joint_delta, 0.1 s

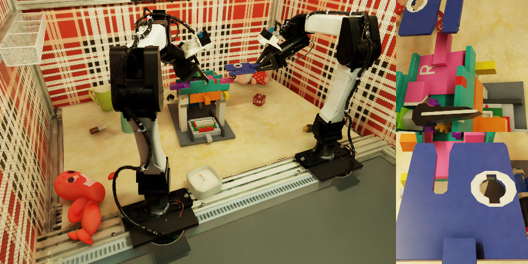R joints -6 84 76 -70 -58 -80, 295 -192 252, 21 83 -52, 98 -21 7, 18. L joints -25 79 80 -50 41 65, 268 63 292, 15 -80 -58, -93 8 -36, 64. Camera -517 394 640, 75 -32 -58, -39 -92 0

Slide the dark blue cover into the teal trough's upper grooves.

R487563555403474413482 L547455405628537510493
